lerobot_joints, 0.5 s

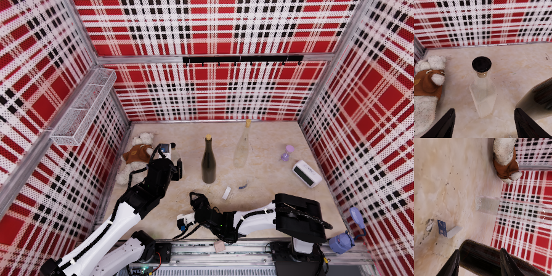R joints 78 106 48 26 38 -69, 192 115 100, 74 53 -42, 34 24 91, 48. L joints -33 50 43 -21 -27 -13, 292 203 254, 90 -6 -44, -7 -100 -1, 70. Camera -120 49 898, 64 0 -77, 0 -100 -1
{"right_j1.pos": 78.5, "right_j2.pos": 105.7, "right_j3.pos": 47.7, "right_j4.pos": 26.5, "right_j5.pos": 37.5, "right_j6.pos": -69.0, "right_grip.pos": 51, "left_j1.pos": -32.8, "left_j2.pos": 50.3, "left_j3.pos": 43.3, "left_j4.pos": -21.5, "left_j5.pos": -26.5, "left_j6.pos": -13.0, "left_grip.pos": 74}

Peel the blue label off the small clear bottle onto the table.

{"right_j1.pos": 78.9, "right_j2.pos": 104.8, "right_j3.pos": 46.8, "right_j4.pos": 27.8, "right_j5.pos": 40.0, "right_j6.pos": -70.7, "right_grip.pos": 51, "left_j1.pos": -32.8, "left_j2.pos": 50.3, "left_j3.pos": 43.3, "left_j4.pos": -21.5, "left_j5.pos": -26.5, "left_j6.pos": -13.0, "left_grip.pos": 74}
